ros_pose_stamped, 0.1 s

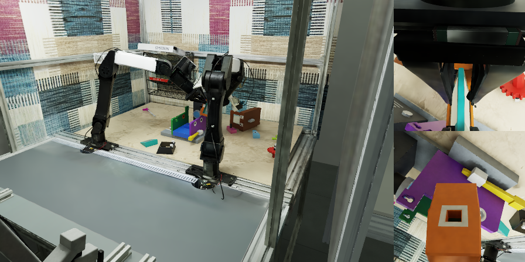R 309 -168 187, 8 61 -79, -86 -35 -37, 22. L 281 -131 219, 52 -55 -65, -86 -37 -36, 14. Camera -864 -705 576, 82 44 -37, 47 -88 0
right_pose: {position: {x: 0.3086, y: -0.1678, z: 0.1875}, orientation: {x: -0.812, y: 0.483, z: 0.127, w: 0.301}}
right_gripper: {position: 0.0216}
left_pose: {position: {x: 0.2810, y: -0.1308, z: 0.2195}, orientation: {x: 0.720, y: -0.555, z: 0.411, w: 0.068}}
left_gripper: {position: 0.0136}

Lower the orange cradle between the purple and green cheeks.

right_pose: {position: {x: 0.3087, y: -0.1673, z: 0.1886}, orientation: {x: -0.811, y: 0.481, z: 0.134, w: 0.303}}
right_gripper: {position: 0.0215}
left_gripper: {position: 0.0000}
